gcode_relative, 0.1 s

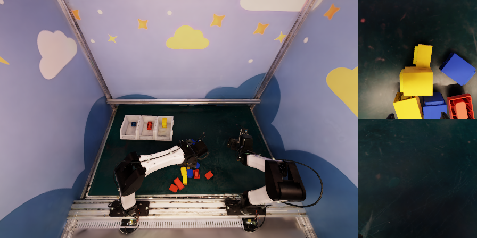R 369 -350 63, 76 -20 -62, -27 -96 -2, 97. L 218 -2 98, 27 -3 -96, -15 -99 -1, 40. Camera -113 48 908, 63 -1 -78, -1 -100 0

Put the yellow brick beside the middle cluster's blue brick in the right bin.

T2 G91 G1 X1.8 Y0.0 Z-9.2 A-0.1 B-0.1 C-0.3 S64.8
